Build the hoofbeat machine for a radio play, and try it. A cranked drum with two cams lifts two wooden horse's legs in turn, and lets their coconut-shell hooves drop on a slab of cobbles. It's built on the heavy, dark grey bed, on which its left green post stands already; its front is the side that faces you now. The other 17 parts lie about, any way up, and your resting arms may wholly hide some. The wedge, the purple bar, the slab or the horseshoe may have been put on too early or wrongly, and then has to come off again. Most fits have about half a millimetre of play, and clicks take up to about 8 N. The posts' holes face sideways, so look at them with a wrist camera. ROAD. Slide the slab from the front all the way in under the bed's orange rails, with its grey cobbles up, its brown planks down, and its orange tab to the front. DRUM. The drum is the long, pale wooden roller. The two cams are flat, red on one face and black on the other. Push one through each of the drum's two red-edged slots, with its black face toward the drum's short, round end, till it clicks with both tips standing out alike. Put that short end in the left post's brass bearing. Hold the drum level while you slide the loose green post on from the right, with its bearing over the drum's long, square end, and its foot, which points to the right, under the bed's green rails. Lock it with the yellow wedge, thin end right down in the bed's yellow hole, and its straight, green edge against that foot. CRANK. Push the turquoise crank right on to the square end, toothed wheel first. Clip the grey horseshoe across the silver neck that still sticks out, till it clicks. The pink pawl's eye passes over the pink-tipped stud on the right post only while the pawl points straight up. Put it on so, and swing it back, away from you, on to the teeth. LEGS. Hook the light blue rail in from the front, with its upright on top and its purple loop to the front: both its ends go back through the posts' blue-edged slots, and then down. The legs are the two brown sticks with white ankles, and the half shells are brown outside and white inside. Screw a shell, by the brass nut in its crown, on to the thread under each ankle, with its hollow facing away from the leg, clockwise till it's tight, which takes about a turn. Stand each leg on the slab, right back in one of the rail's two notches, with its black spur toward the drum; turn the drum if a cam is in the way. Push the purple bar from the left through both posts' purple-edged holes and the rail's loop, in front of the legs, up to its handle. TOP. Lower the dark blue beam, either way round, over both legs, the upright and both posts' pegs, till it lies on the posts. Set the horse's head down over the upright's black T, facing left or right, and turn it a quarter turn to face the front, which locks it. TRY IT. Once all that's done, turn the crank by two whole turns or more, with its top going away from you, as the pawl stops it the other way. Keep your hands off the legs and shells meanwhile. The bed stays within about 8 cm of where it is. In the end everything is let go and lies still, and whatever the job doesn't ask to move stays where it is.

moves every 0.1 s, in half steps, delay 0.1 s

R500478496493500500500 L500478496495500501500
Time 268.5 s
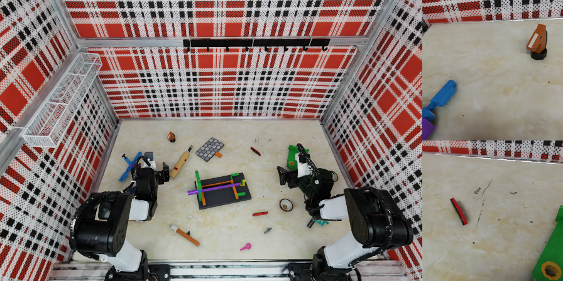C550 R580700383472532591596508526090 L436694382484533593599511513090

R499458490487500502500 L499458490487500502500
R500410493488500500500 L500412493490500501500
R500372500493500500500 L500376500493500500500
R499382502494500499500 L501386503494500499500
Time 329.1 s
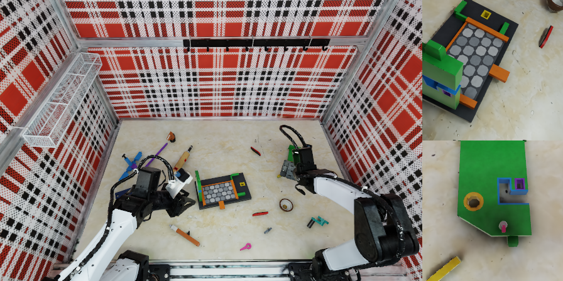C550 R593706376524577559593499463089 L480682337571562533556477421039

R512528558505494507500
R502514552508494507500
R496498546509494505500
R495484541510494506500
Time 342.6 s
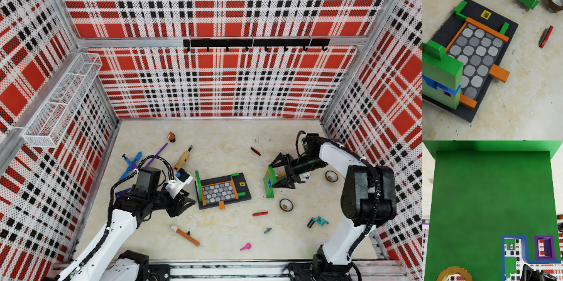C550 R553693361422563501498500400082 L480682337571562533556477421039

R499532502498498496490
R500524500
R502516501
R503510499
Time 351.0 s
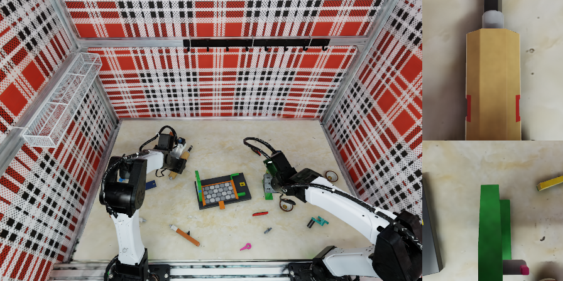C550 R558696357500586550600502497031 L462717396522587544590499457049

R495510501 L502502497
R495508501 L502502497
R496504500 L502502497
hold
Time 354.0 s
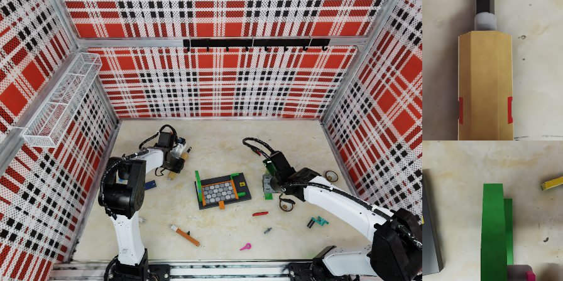C550 R558697357499587549600502498012 L462713393521590538590497457030

L545294459484530491490
L558308437477540489490
L566330416466546487490
L573358411464550486490
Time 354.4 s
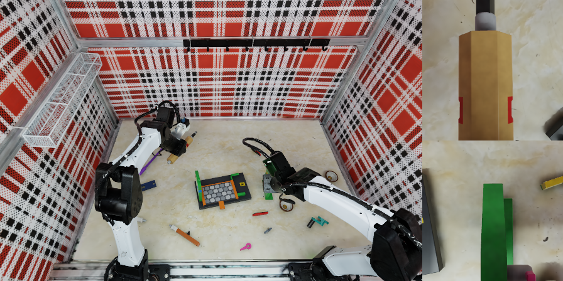C550 R558697357499587549600502498012 L470678393529590532583493444030

L574390413462550485490
L567434426464544486490
L559452442471540486490
L551470460480532486490
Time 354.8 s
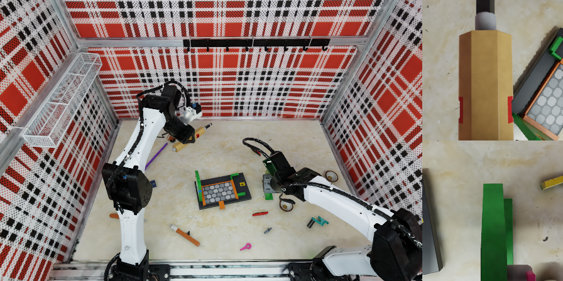C550 R558697357499587549600502498012 L481663390539590520570485431030

L546480473487526486490
L540510479485522489490
L537534484483518490490
L534550485479518492490
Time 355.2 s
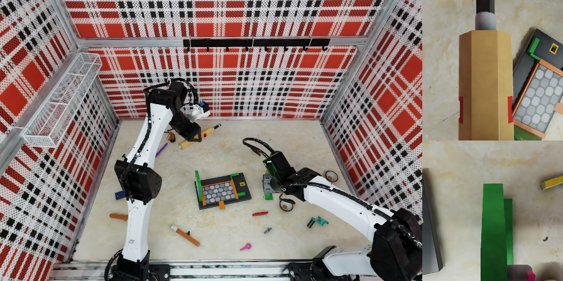C550 R558697357499587549600502498012 L487664390544589510561478424030

L533556487479518492490
L542542480482522487490
L548522473487524483490
L575506456488536472490
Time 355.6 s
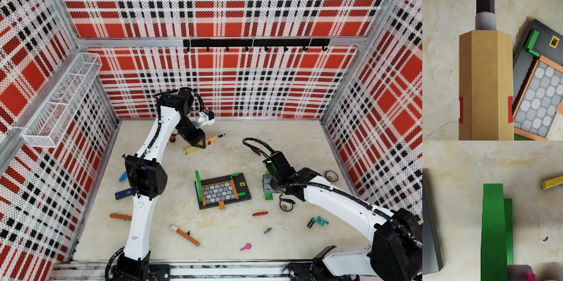C550 R558697357499587549600502498012 L492676390545589499556471422030

L598506444488546465490
R501480498 L607528440483548462490
R503460495498500499490 L603546440477546464490
R495450504498494499490 L575542447478534471490
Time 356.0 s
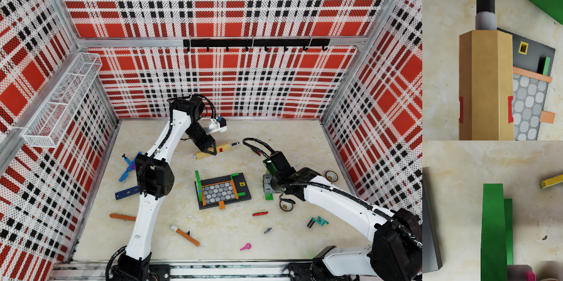C550 R558696356499588548600502498012 L504680385552584486538463415030

R486450515502488501490 L554536455479526476490
R472464532502474501490 L534518450484518479490
R459480546503462499490 L524506440485516482490
R453492544503464499490 L512496435487512483490
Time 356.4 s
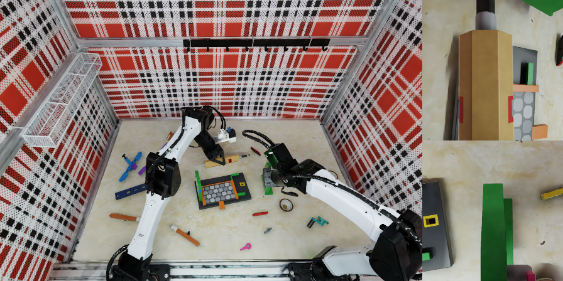C550 R556689360496588548600502504012 L511692379554579471525452416030

R450494538504468500490 L514466444496512479490
R453498526507480504490 L505450459500506479490
R455502518507488504490 L495454474499502481490
R465500512509494505490 L495460481497502485490
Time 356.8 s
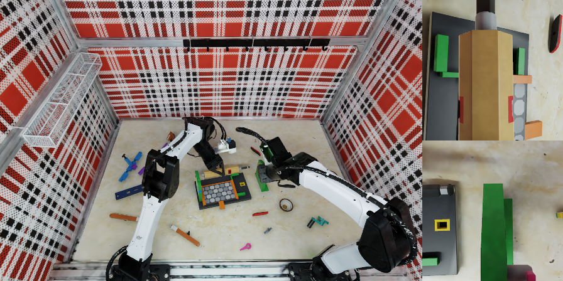C550 R552690364492589545599501516012 L511697372554577465521448417030

R472496509509496505490 L500462484496502486490
R480490511509498505490 L501458487496502486490
R484490511509498505490 L501456487496500486490
R485492510509498505490 L500456484495500488490
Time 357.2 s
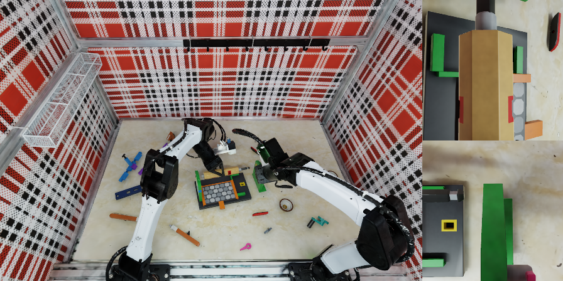C550 R549691364491589544598501518012 L511698371554577466520449416030

R485492510509498505490 L500456484494500487490
R488492509507500504490 L500456488495500488490
R493496505 L500464488495500493490
L501478491
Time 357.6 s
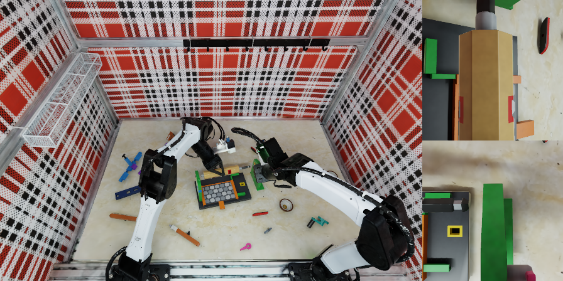C550 R547690365489588547598502519012 L511694370558574465517447417030

L500490496
L502496501
L502498504
R504502498 L502500504
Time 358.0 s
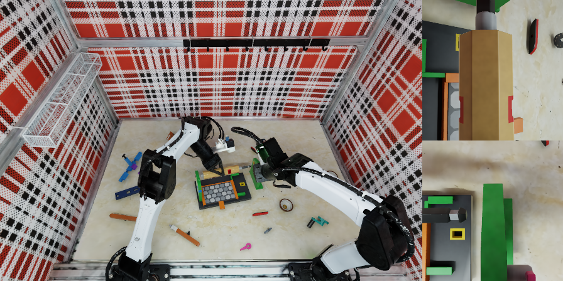C550 R547690366489587548598503518012 L511692369558572463517445418030

L501504503
L501504503
L501504503
L502506501
L500508500
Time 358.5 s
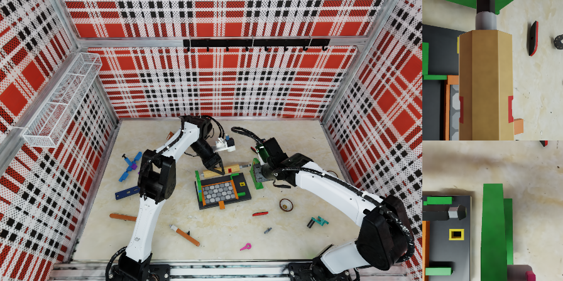C550 R547690366489587548598503518012 L511691369559572464516446418030

L500508500
L500508500
L500508500
L500508500
L500506500
L500506500
L500506500
L495508497
L491512495498502503490
L490512494
L486512492
L488512493
L488510493
L489508496
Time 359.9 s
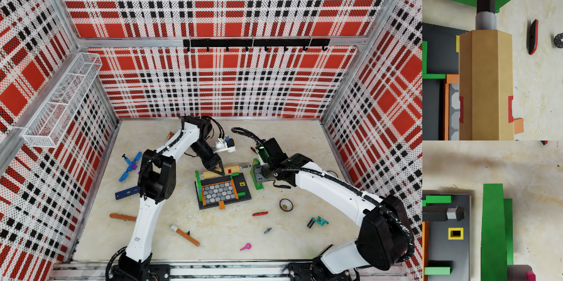C550 R547690365489587548598502518012 L511692369559572464516446418030

L489508496
L489508496
L490508494
L490506497
L492502498
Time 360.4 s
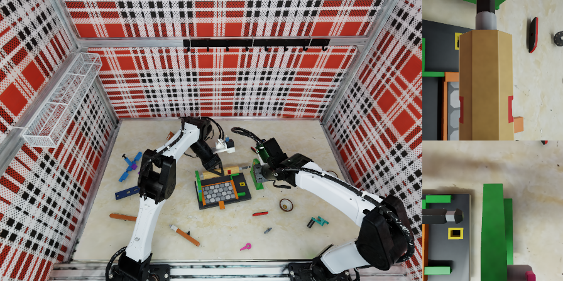C550 R547690365489587547598502518012 L510693368558572462516445418030

L496498500
L498496499
L500494500
L500494500
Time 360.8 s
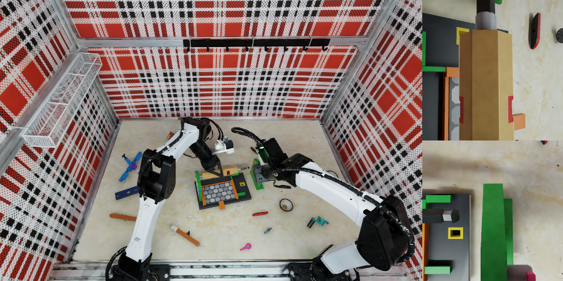C550 R547690365489587548598502518012 L509693368557573462516445418030

L500494500
L500494500
L500494500
L500494500
L500494500
L500494500
L500494500
L500494500
L502496501
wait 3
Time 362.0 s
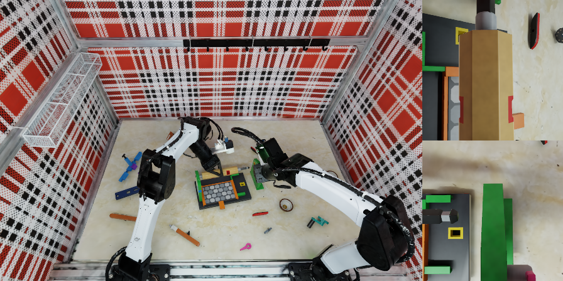C550 R547690365489587548598502518012 L509693368557573463516445418030

L499500502
L497498501
L496498500
L491500499
L491500499
L490502497
L491504495
L494506494
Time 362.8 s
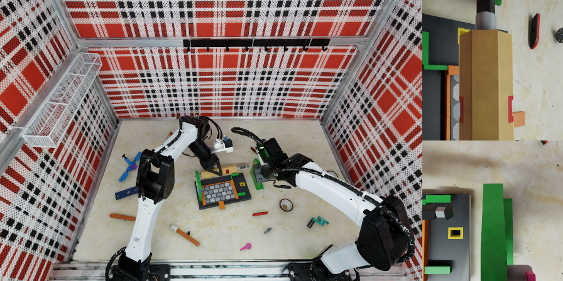C550 R547690365489587548598502518012 L508692369558573464516446417030

L494508494
L496508495
L496508495
L496506495
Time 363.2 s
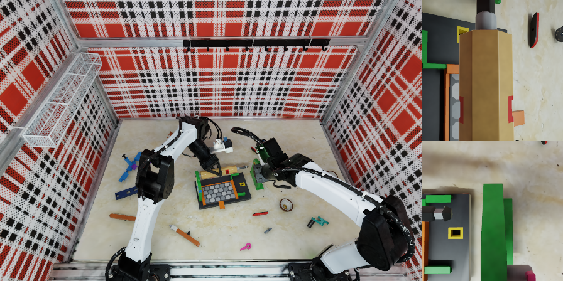C550 R547690365489587548598502518012 L508692368558573463516446418030

L497504498
hold
hold
hold
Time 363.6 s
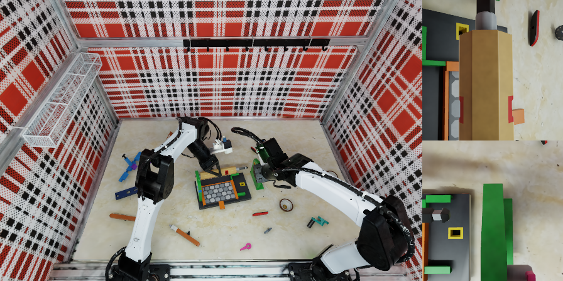C550 R547690365489587548598502518012 L508693368557573463516445418030

hold
R491500499 L498500499
R483500497 L495500497
R477500496 L492500498
R473500498 L490502497
R474500501 L492502498
R475498504 L497502498
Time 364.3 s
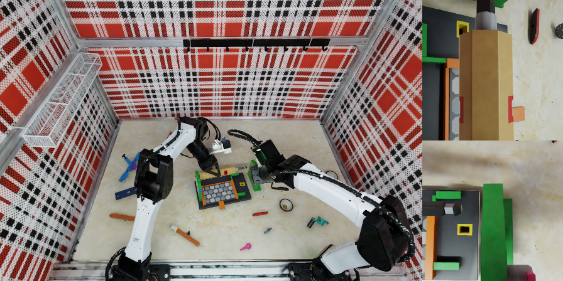C550 R544690363488587547598503520012 L506693368558573463516446418030

R471498506
R470498508
R477496512
R487496514
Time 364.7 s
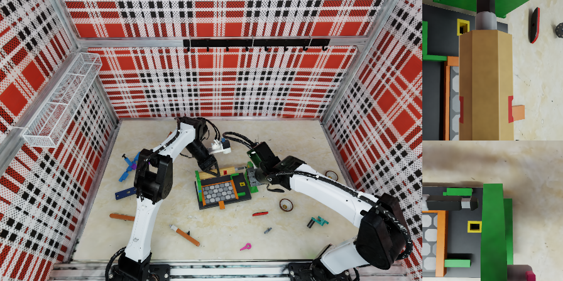C550 R540690362488588547598503520012 L506693368558573463516446418030

R494496515
R494496515
R494496515
R494496515
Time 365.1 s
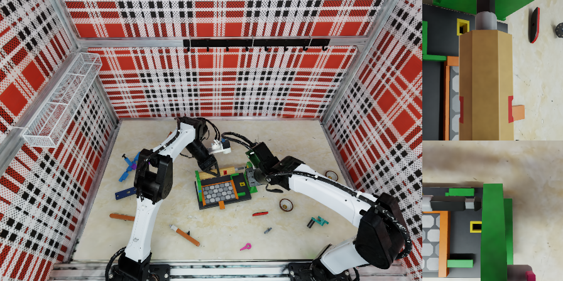C550 R540690362489588547598503519012 L506693368557573463516445418030

R493496512
R496498507
hold
hold
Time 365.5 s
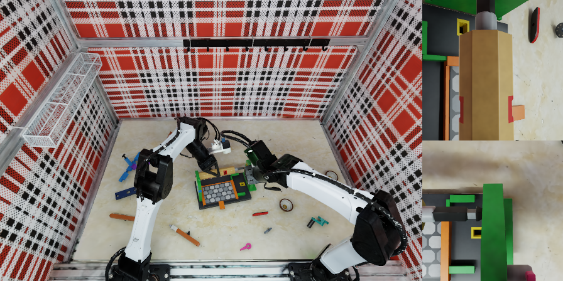C550 R539690364489587548598502518012 L506693368557573463516445418030

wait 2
R500504500
R500506500
R500510500
R498512499
R498516499
R498518499
R501516498
R501516498
R502516497
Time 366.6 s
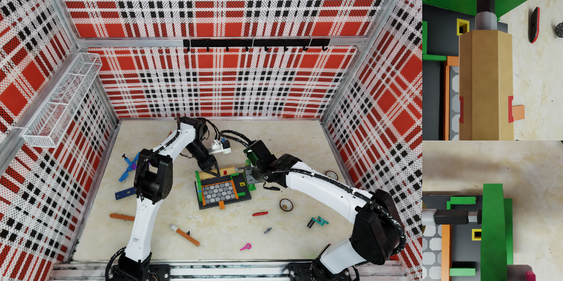C550 R539690364489587548598502518012 L506693368557573463516446418030

R502516497
R503518495
R503516495
R502510497
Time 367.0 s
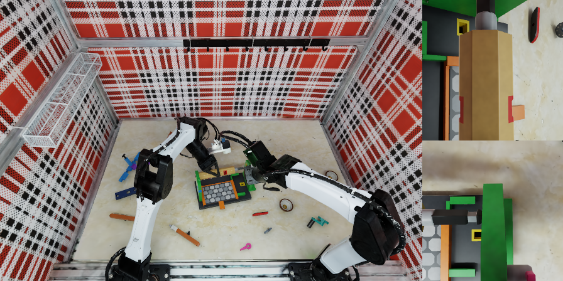C550 R539691364489587548598502518012 L506693368557573463516446418030

hold
hold
hold
hold
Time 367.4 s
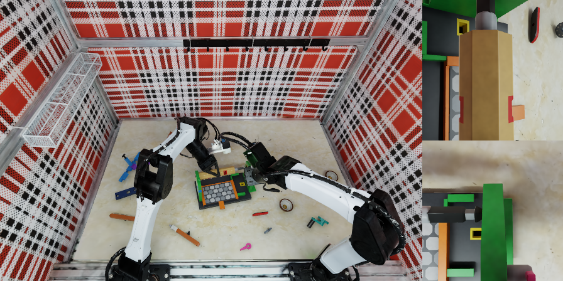C550 R539692364489587548598502518012 L506693368557573463516446418030

hold
R495502497
R490502497
R487504495
R484504495
R485502498
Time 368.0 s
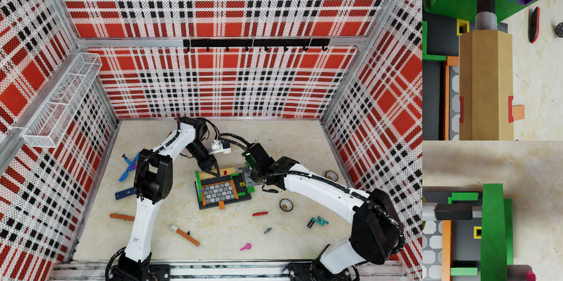C550 R538693363489587548598502518012 L506693368557573463516446418030

R485500498
R488500500
R491500499
R491500499
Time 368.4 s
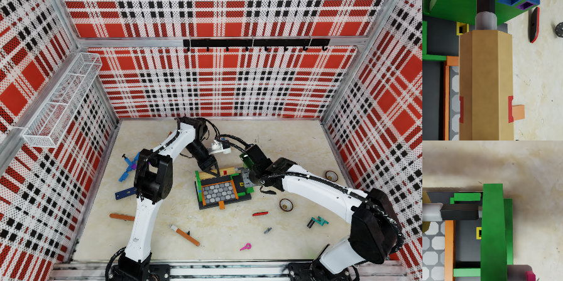C550 R537693363490587549598501518012 L506693368557573463516446418030

R491500499
R491500499
R491500499
R491500499
R493500500
R497500498
